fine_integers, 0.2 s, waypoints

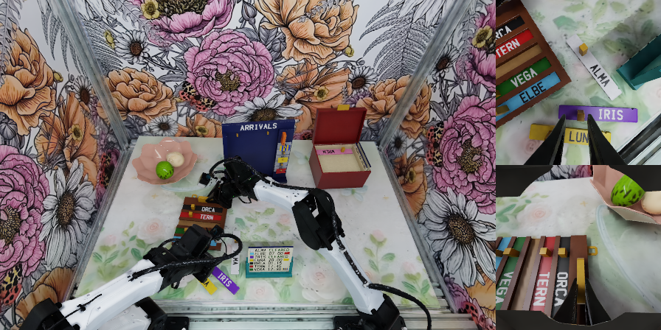R 420 179 33, 8 77 -63, 99 -10 0, 10. L 182 159 53, 38 -32 -87, -64 -77 0, 27. Camera -140 58 887, 65 -2 -76, -1 -100 2
41998,17922,3349,-17891,-16143,-8498,988,18180,15852,5343,27105,-9720,7093,2706

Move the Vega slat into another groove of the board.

42198,17921,3149,-18166,-15984,-8520,0,24222,22815,7343,29327,-2933,7236,2778
